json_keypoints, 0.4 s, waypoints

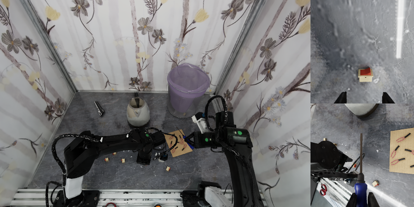R 199 -216 251, 33 63 -71, 31 -78 -54, 14. L 177 -14 57, -1 1 -100, -99 13 1, 39. Camera -114 -52 864, 65 -2 -76, 0 -100 2
{"right": {"points": [158.9, -291.1, 335.5, 193.5, -202.6, 260.2, 204.2, -229.4, 241.5]}, "left": {"points": [178.2, -15.3, 176.8, 147.8, -10.0, 57.1, 206.3, -17.9, 56.5]}}

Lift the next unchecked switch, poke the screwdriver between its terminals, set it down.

{"right": {"points": [158.8, -291.1, 335.3, 195.9, -208.3, 256.2, 202.2, -223.9, 245.3]}, "left": {"points": [176.5, -14.4, 147.9, 146.1, -8.1, 28.4, 204.1, -16.0, 27.6]}}
